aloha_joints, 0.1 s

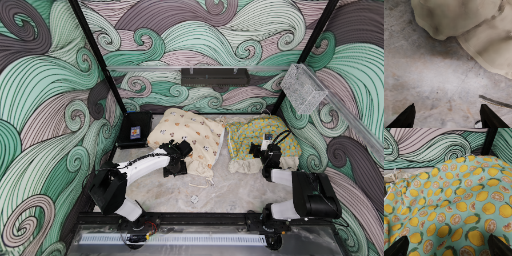R joints -4 82 21 39 5 0, 377 -342 114, 93 -14 -35, -14 -99 2, 93. L joints -42 86 59 -58 -7 -51, 213 140 87, 15 3 -99, 16 -99 0, 73. Camera -153 45 866, 66 1 -75, 1 -100 -1
[-0.738, 1.501, 1.026, -1.010, -0.119, -0.891, 0.78, -0.063, 1.428, 0.367, 0.685, 0.079, 0.004, 1.00]

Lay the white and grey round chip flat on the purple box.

[-0.890, 1.479, 0.988, -1.000, -0.167, -1.061, 0.80, -0.063, 1.428, 0.367, 0.685, 0.079, 0.004, 1.00]
